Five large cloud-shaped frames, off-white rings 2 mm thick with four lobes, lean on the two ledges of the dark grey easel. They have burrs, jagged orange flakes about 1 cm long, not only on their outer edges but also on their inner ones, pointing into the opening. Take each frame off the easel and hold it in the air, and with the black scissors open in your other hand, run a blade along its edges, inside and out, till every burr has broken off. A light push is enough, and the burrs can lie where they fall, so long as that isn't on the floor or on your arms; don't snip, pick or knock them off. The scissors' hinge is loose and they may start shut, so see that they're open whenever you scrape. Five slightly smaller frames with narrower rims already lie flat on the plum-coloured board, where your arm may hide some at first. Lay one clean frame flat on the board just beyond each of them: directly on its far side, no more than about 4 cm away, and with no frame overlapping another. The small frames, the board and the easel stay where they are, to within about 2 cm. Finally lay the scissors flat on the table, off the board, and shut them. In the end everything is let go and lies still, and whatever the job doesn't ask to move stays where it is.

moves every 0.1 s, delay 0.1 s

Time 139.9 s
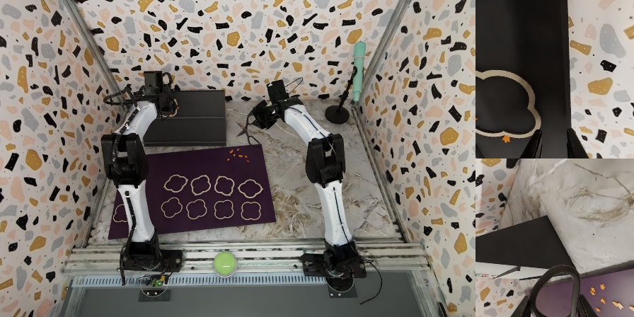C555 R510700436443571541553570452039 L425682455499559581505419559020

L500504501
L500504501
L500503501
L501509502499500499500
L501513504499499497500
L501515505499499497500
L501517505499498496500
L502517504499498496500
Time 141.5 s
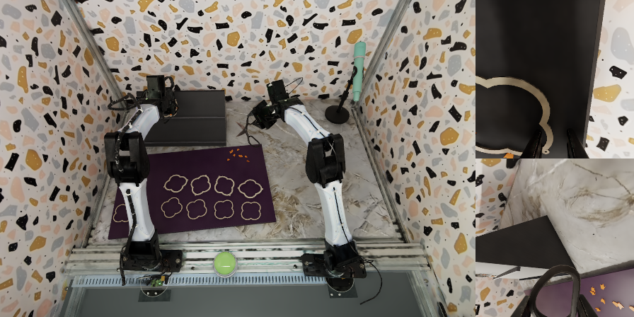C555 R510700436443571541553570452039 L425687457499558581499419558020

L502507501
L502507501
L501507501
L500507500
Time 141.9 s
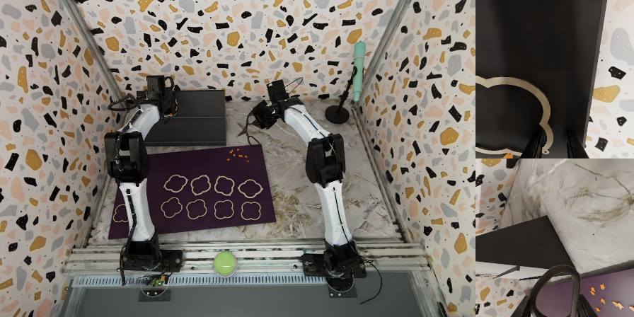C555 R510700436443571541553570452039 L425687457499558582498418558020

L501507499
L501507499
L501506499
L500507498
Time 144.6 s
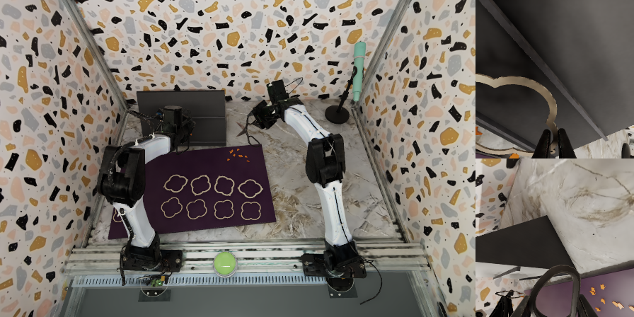C555 R510700436443571541553570452039 L447700430514556581557428540006

L532453485526519518496
L532453484526519518495
L532453485526519517496
L532454484526519517496
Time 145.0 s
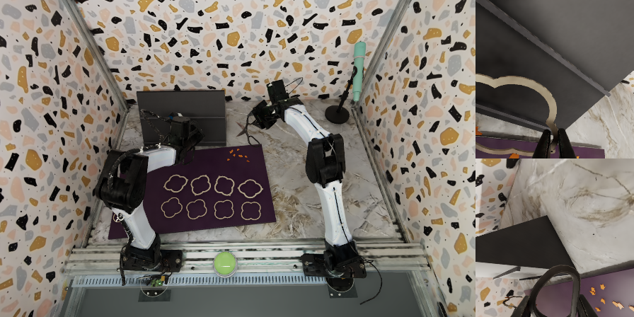C555 R510700436443571541553570452039 L456702423521553582573435523006

L532456484526519517496
L532457483525519517496
L532458483525519516496
L532458483525519516496
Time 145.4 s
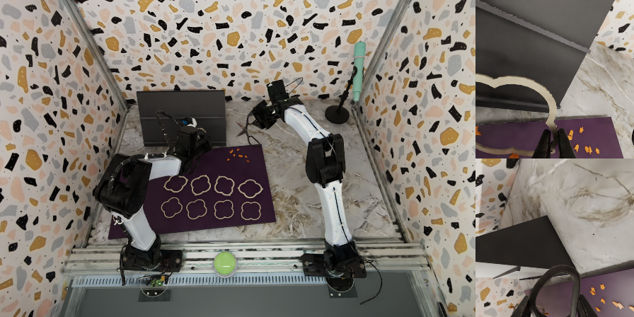C555 R510700436443571541553570452039 L467705414531549581587450497006

L533459483525519515496
L533460483525519515496
L533461482524519514496
L532461482524519514496
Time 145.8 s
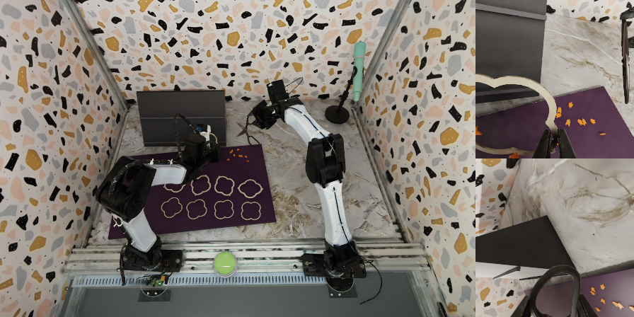C555 R510700436443571541553570452039 L477707406539548578591467475006

L532462483524519514496
L523459491521513508496
L522461494521513508496
L521462496520513508496
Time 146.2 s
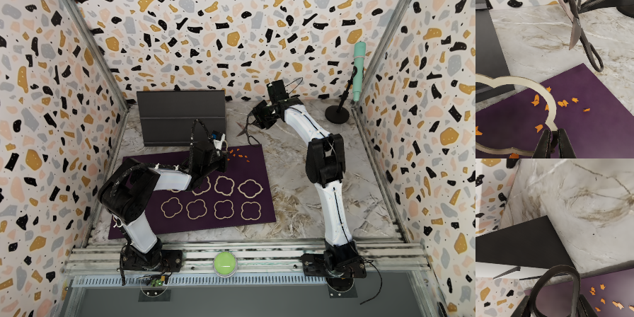C555 R510700436443571541553570452039 L485708399546549574588484455006

L519463497519511506496
L520466500518513507496
L518468505518513507496
L517469508517512506496
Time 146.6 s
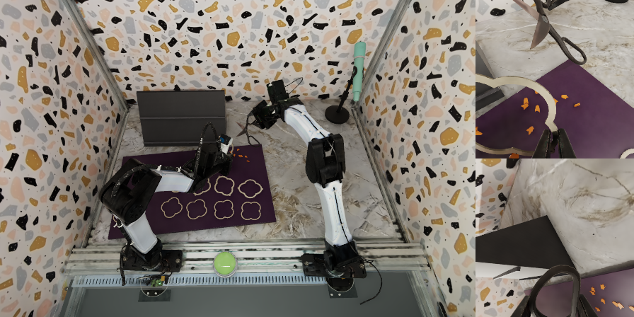C555 R510700436443571541553570452039 L490708396550549571583497444006

L517470511516511505496
L517468512515511504496
L516468513515510503496
L514469513514510503496
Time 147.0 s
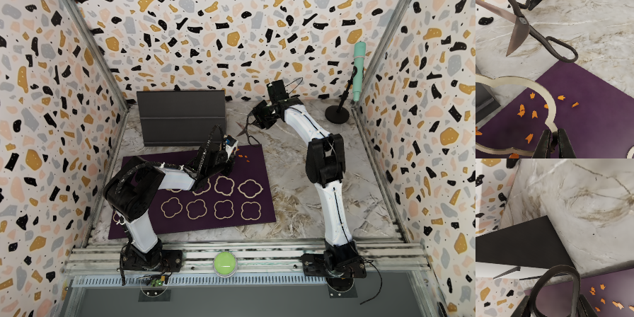C555 R510700436443571541553570452039 L492710397553549569576507436006

L513471513513509503496
L511471512512507502496
L509469510511505500496
L507468509510503498496
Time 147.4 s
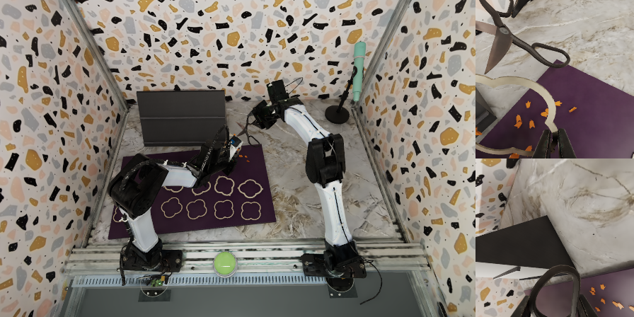C555 R510700436443571541553570452039 L495710398556550566570513430006

L506468509510502497496
L506467509510502496496
L506467509510501496496
L505469508509501496496
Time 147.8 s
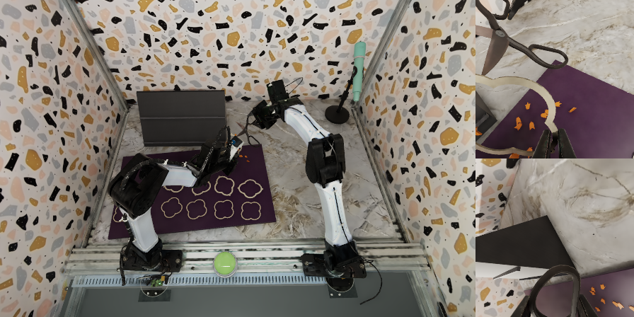C555 R510700436443571541553570452039 L496710398556550566569515429006

L503473507508500496496
L502477505506500496496
L501482503504500497496
L501490502503500498496
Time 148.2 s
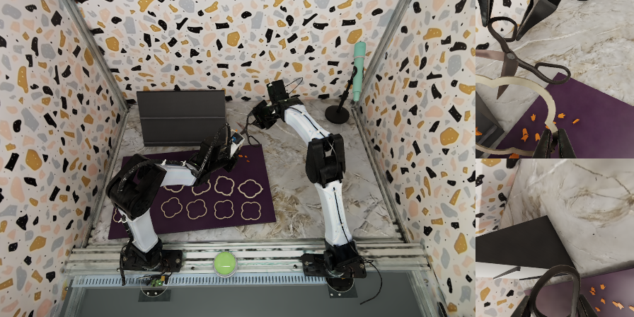C555 R510700436443571541553570452039 L497704400558545568569517429006

L499497501
L499503500
L498504499
L498505499
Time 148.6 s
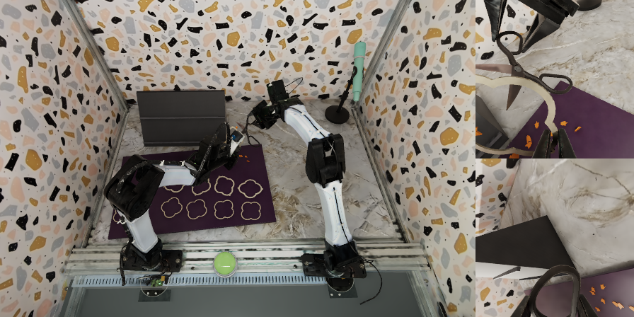C555 R510700436443571541553570452039 L497702401559542569569518430006

L498505499
L499505499
L499505499
L499505499
L499505499
L499504499
L499504499
L499504499
L499504499
L500504499
L500503499
L500502500
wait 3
R501500500496506503490 L495505502498497503496
R502501501491511506490 L490509503497494505496
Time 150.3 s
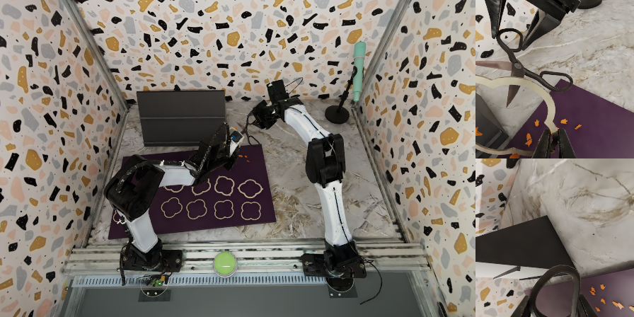C555 R510700436443571541553570452039 L497702400559543569569518430006

R502501501490513506490 L489513502496494506496
R503501502492513505490 L489516500495494507496
R503501502494510503490 L491521494492497507496
R503501502495509503490 L493527488488500508496
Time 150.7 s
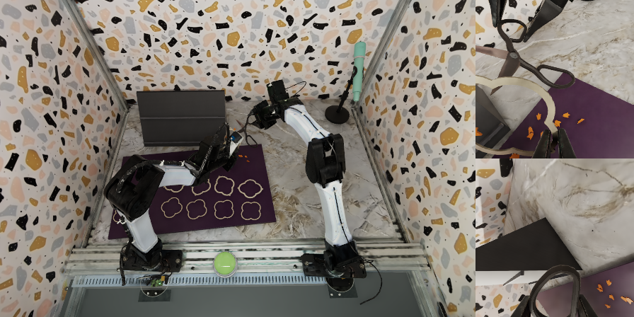C555 R510700436444572541544568441039 L495705400556546569570518431006

R498498498495504505490 L497525486488503506496
R492496494494501508490 L501520485489504504496
R485493488495494510490 L507503492496505499496
R480490484496488512490 L512489499502505495496
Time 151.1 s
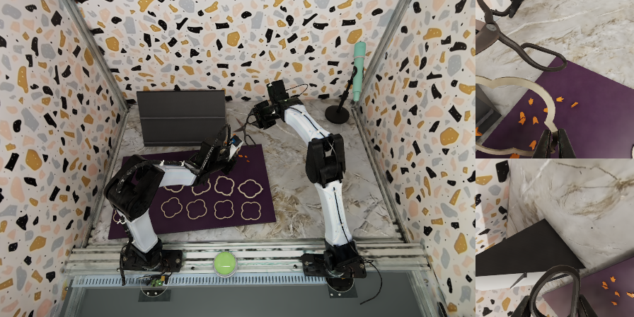C555 R510700436443571541538567436039 L494709397554554564568516429006

R484492487499488508490 L505487506505500496496
R490494492502490504490 L498487512507495498496
R494496495503492501490 L493492512506493501496
R496497497503494501490 L490496511504491503496
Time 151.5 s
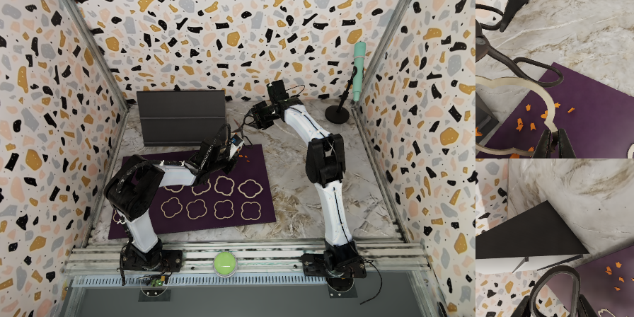C555 R507698433435568535538569438039 L495708398557551564568516428006

R496497497503494501490 L490496512504491503496
R496497496503493501490 L490494512505491502496
R496497495503493501490 L492493512505492501496
R495497495503493501490 L493492511505493501496
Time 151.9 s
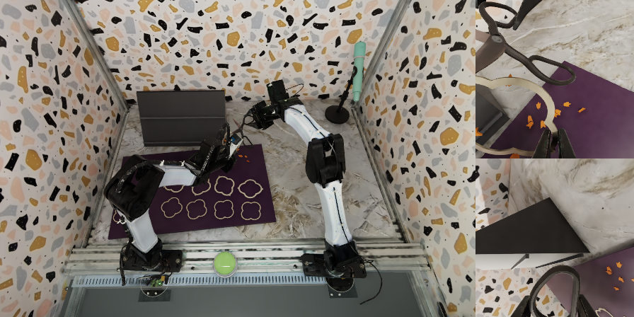C555 R506698433434567534540570441039 L493707400552551569571519432006

R501501500504497497490 L490499508502492503496
R507504505505501493490 L486507505499491506496
R516508512505507489490 L485513501496492508496
R524510517506512485490 L484519497493493509496
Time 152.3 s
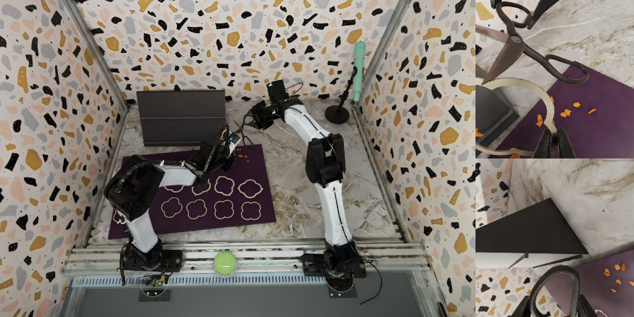C555 R507698434435568536543571443039 L491707402547550573574522437006

R516506511503509491490 L499507496497500502496
R506502504500504497490 L514492497501507494496
R500500499498502501490 L521484497503510491496
R498499498497502502490 L524480497504512489496
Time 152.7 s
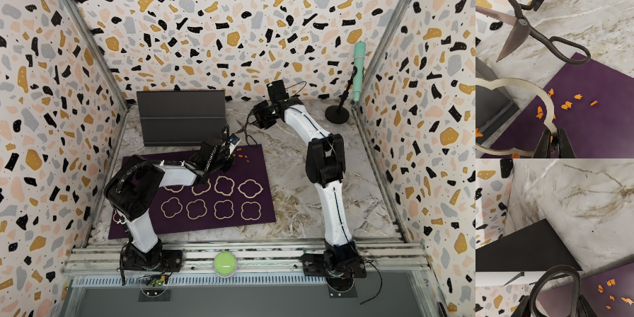C555 R510700436444571542544568442039 L491709401547553571574521436006

R493497494496499506490 L526476495506514488496
R488494491495496509490 L529472494507515487496
R483491486495491512490 L523475496507512489496
R479488483495488514490 L516479498506508492496
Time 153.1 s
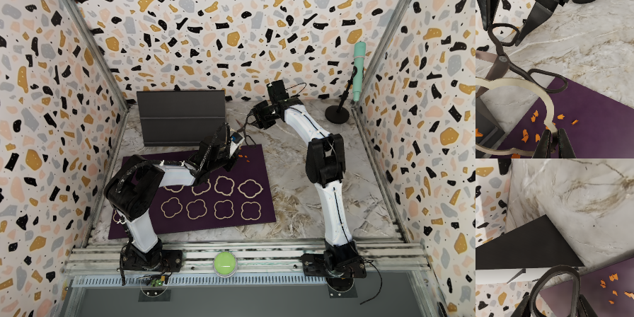C555 R509699435441570539541569440039 L497703399561544566567517428006

R486492488497491509490 L512482499506505494496
R493496494500495504490 L510484500505504494496
R497498498501497501490 L508485500505504495496
R499499499 L507487500504503496496
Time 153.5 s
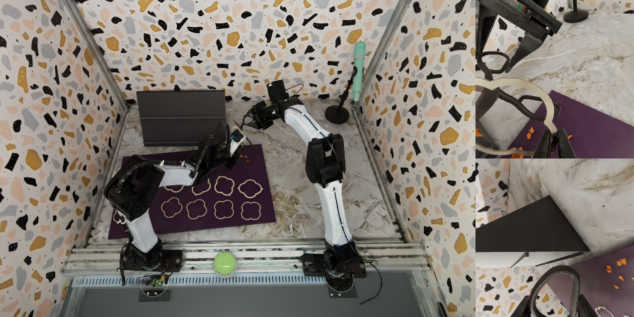C555 R506698433433566534540570441039 L500699399566537565564516425006

R499499499502497500490 L507487499504503496496
R499499499502497499490 L508485499505504495496
R498499498503496499490 L508483500506503495496
R498499498503496500490 L508482501506503495496
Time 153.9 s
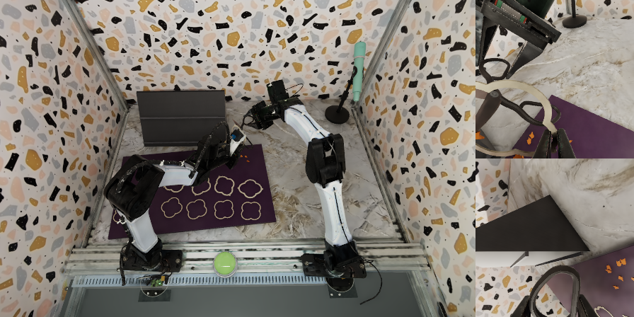C555 R506698433433566534541570442039 L501697399568534565564516425005

R503501502504499497490 L501489504504498498496
R507504506505501494490 L495497507502494501496
R514506512506506490490 L490506508499491504496
R520508516507509486490 L486513508497489506496
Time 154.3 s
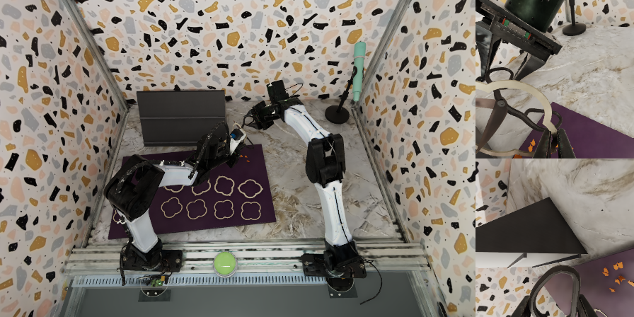C555 R507698433435568535543570444039 L501695400568531566564517425005

R514505511505506490490 L497499504501496501496
R506501505504501495490 L508484499505504495496
R501498501502499498490 L510483497506505494496
R495496497501495502490 L511480497507506494496
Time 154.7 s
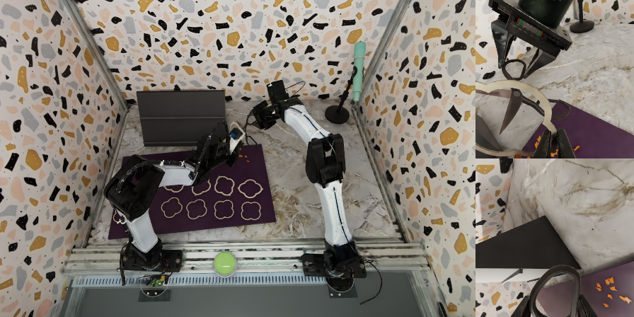C555 R510700436443571540546569444039 L500694401566530569567518428005

R491494493500493505490 L510481497507505494496
R484490488498489510490 L508484498506504495496
R479487483497486513490 L506486499505503496496
R483489487499488510490 L498493504503497499496
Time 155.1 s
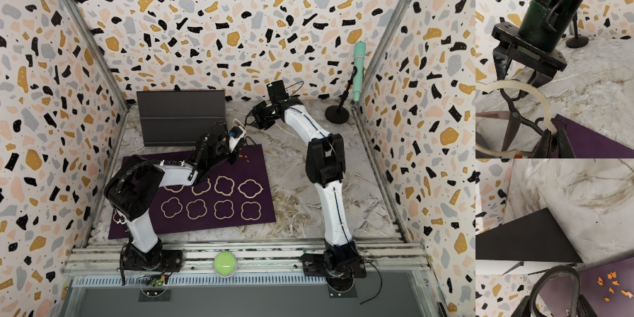C555 R507699434437569536546570446039 L503690401570522567565519426005

R489492491501491506490 L491500510501491501496
R494495496502494502490 L489500511501490502496
R496496497503495501490 L489499511501490501496
R496496498503495501490 L490498510502491501496
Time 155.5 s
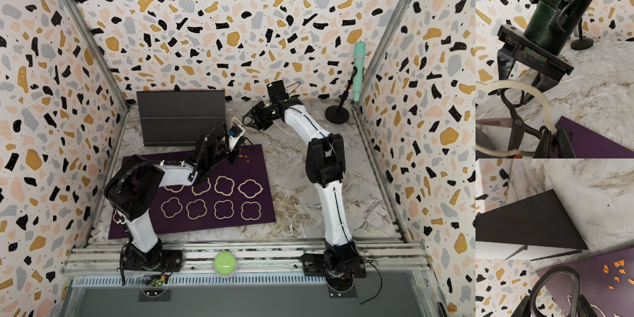C555 R505697432431565532546573449039 L502689402568521570567520429005

R497496498503495501490 L490497510502491501496
R496496497503494501490 L489496510502490500496
R496495497504494501490 L489495511503489500496
R500498501505497498490 L488498511501489501496
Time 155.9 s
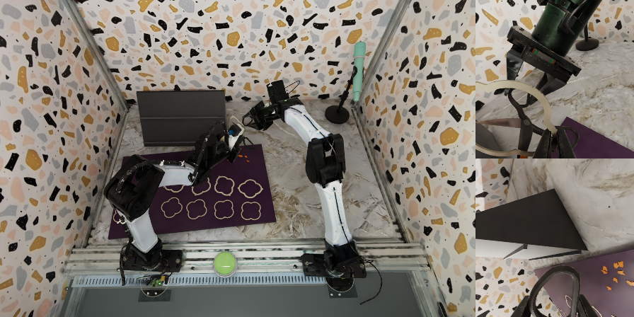C555 R505697432431565531547573451039 L500688404566520573570521432005

R505501506505500495490 L487503510500489502496
R510504509505503492490 L489508507498491503496
R513505511505506491490 L490511505496492504496
R513505511505506491490 L492513503495494504496
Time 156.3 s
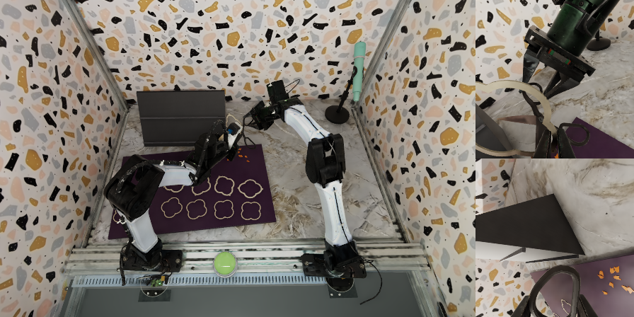C555 R506698433434567534550573453039 L498687406560519577574523437005

R512504511504506492490 L494514501495496504496
R511503510504505493490 L495513501495496504496
R510502509504505493490 L495512500495497504496
R508501507503504495490 L496511500496497503496
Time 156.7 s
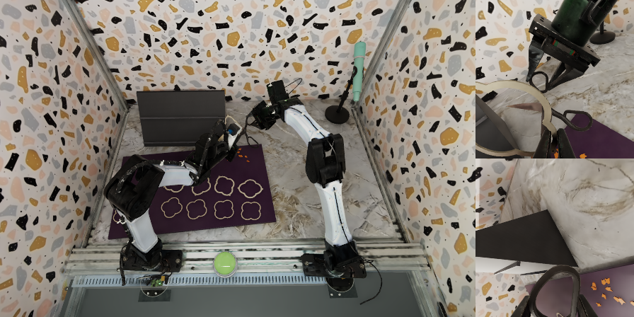C555 R509700435441571539553570452039 L497690406558523578575523438005

R503499504502502498490 L498510499496498503496
R499497500500500501490 L499510498496500503496
R498497500 L500510498496500502496
R498497500 L500508498497500502496
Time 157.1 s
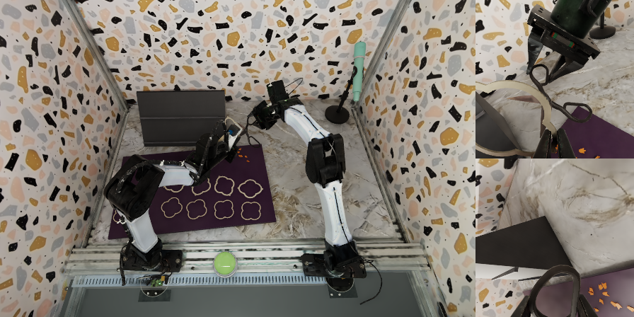C555 R510700436444572541553569452039 L497691406557526578575523437005

R498497500 L500506499497499502496
R498497500 L499506499497499502496
R498497500 L499506499
R498497500 L500504500
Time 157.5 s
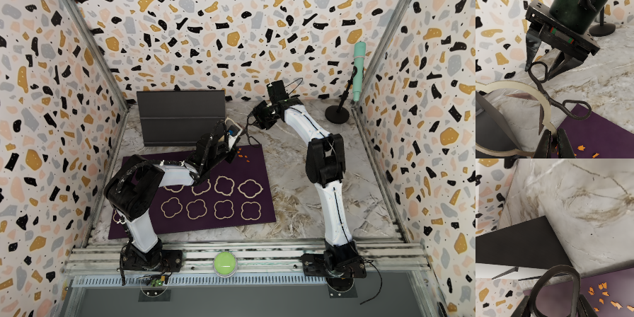C555 R510700436443572541553570452039 L496693405557527577574522437005

R498497500 L500502500
R499498501
hold
L501497501
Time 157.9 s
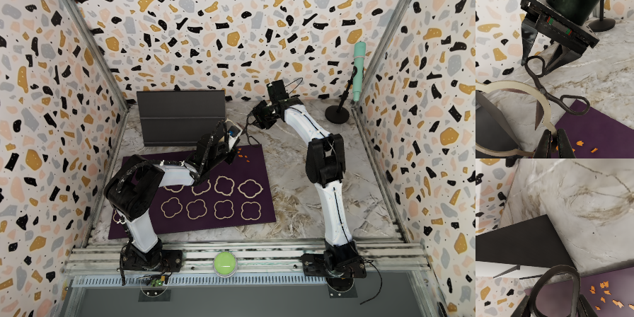C555 R510699436443571541553570452039 L496694405557530577574522437005

L501497501
L501496502
L501496501
L500496502
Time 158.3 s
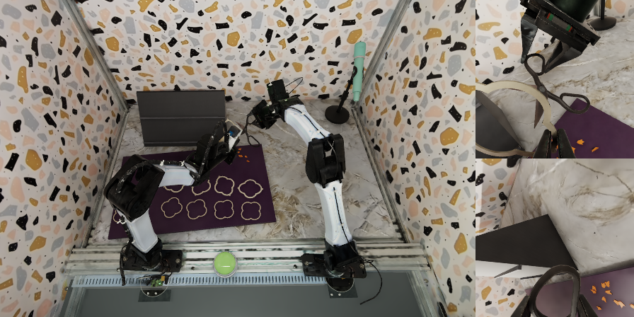C555 R510699436442571541553570452039 L496694405556530577574522437005

L500497501
L500498501
L501498500
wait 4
R513504504496499494490 L495497492496499502496
R525506507493499488490 L490495485491498504496
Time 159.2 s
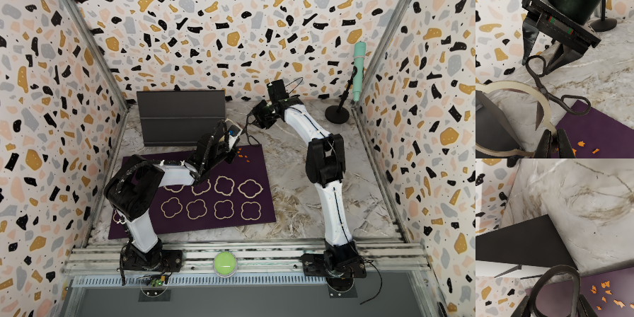C555 R510699436442571540553570452039 L496694405556530577575522437005

R532513495491498486490 L483494480488497506496
R541533475487499484490 L479493479488497505496
R542547459483499483490 L478499480487497506496
R538533455487499484490 L471511480485497507496
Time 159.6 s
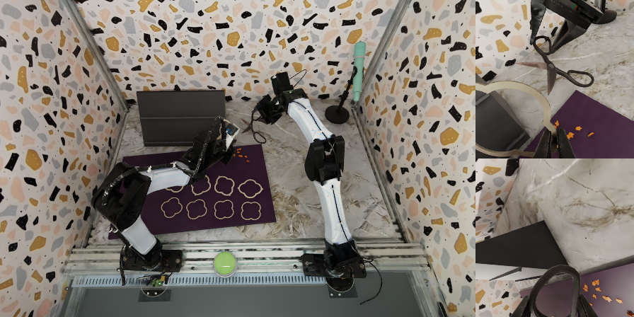C555 R517699435449578536559562449039 L492690401553538576575521437005

R533509460494498487490 L463518480483496508496
R533496464498498489490 L456520480483496508496
R535496466499498489490 L453522478483496508496
R536504466497498488490 L455526474482498508496
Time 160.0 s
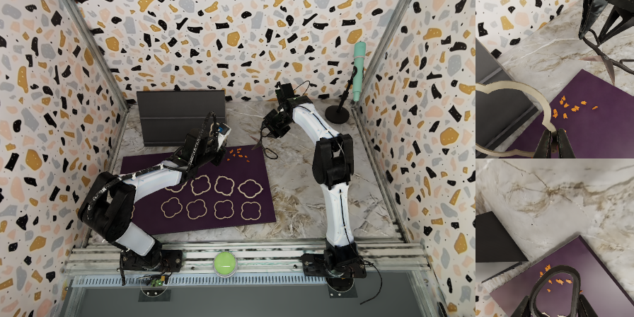C555 R525705422458587526566549443039 L482691398546549574577519439005

R536511464495498487490 L455531471481499508496
R527511474495498490490 L469528474484501507496
R527511471495498490490 L469527473484502507496
R530510468495498489490 L468526472484502507496
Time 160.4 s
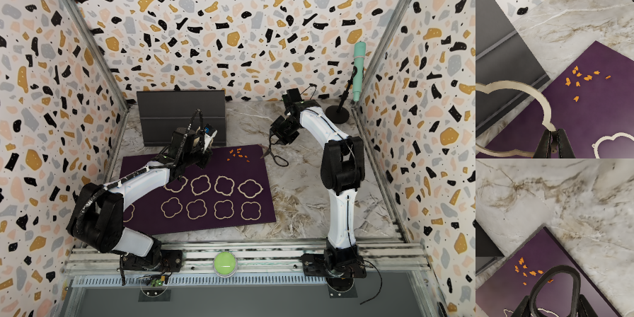C555 R533706413465591522571541443039 L469694394539561569579516441005

R535512460494498488490 L459525471483501507496
R528507471495499490490 L470521475486501505496
R528507471495499490490 L471522473485502505496
R530510468494498489490 L470524471484502505496
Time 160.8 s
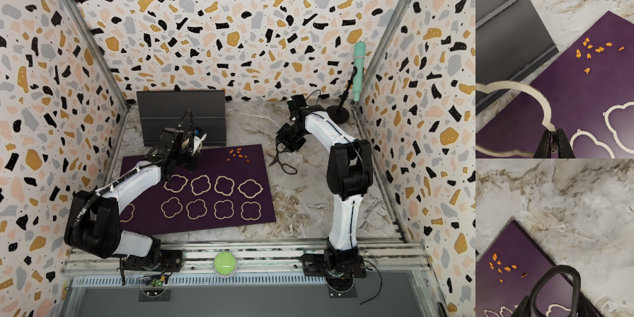C555 R540708405471594518574534442039 L458698390534570563580514442005

R534514459492498488490 L461523470483501506496
R529510467494498490490 L472517474487502504496
R529509468494498490490 L474516474487503504496
R530510465493498489490 L472515473486503504496
